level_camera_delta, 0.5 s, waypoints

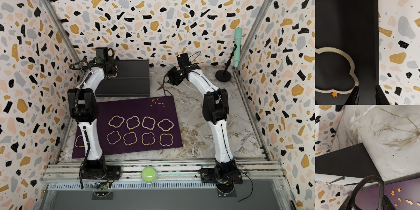R 46 787 740, -57 71 42, 53 70 -48, 39. L -299 723 815, 0 59 81, 5 -81 59, 20. Camera 928, -2 82 57, 100 2 0

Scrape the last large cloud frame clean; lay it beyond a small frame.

R500500500500500500461 L500523506499498495499
